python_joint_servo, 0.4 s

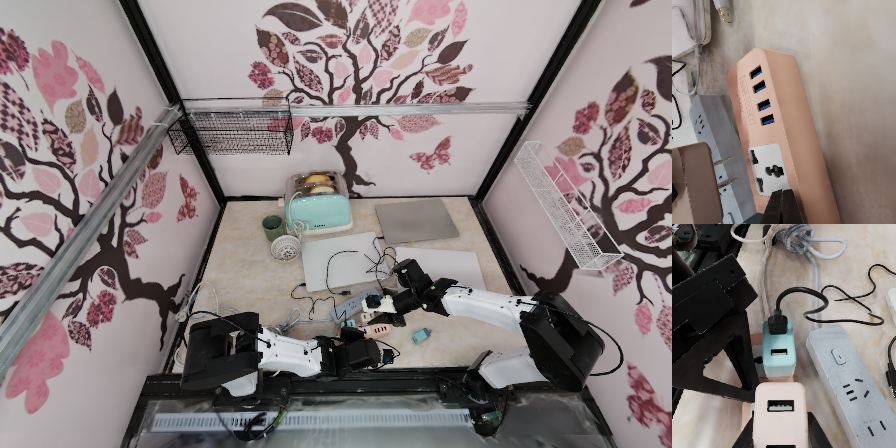R joints 38 82 38 -14 -42 -50, 170 -27 95, -11 77 -63, 99 16 2, 26. L joints -81 88 32 0 -31 33, 136 2 43, 59 -38 -71, -74 10 -67, 0. Camera -125 70 883, 64 0 -77, -1 -100 -1
right.servo_j([0.669, 1.440, 0.663, -0.250, -0.733, -0.866])
right.gripper.move(0.026)
left.servo_j([-1.405, 1.541, 0.566, -0.003, -0.547, 0.570])
left.gripper.move(0.000)

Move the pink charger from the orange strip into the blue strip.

right.servo_j([0.670, 1.435, 0.670, -0.256, -0.731, -0.868])
right.gripper.move(0.000)
left.servo_j([-1.405, 1.543, 0.565, 0.004, -0.547, 0.570])
